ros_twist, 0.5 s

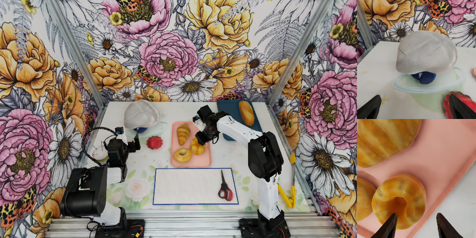R 406 -80 71, 22 14 -97, 54 -84 0, 54. L 399 319 120, 96 1 -27, 3 -100 6, 93. Camera -131 53 886, 65 0 -76, 0 -100 -1

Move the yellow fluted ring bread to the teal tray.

right_twist: {linear: {x: 0.004, y: 0.002, z: -0.028}, angular: {x: -0.01, y: 0.00, z: 0.00}}
right_gripper: {position: 0.054}
left_twist: {linear: {x: 0.000, y: 0.000, z: 0.000}, angular: {x: 0.00, y: 0.00, z: 0.00}}
left_gripper: {position: 0.093}
